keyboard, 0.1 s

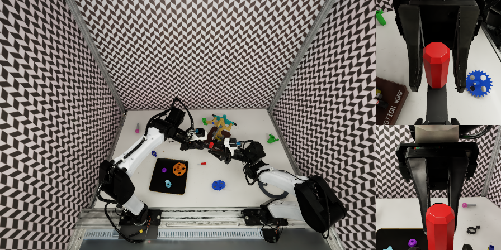R 99 628 366, -97 -9 21, 22 -12 97, 33. L 51 624 377, 82 56 -11, -21 12 -97, 22. Camera 881, -1 78 63, 100 2 0

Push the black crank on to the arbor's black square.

R> x4 L> x22
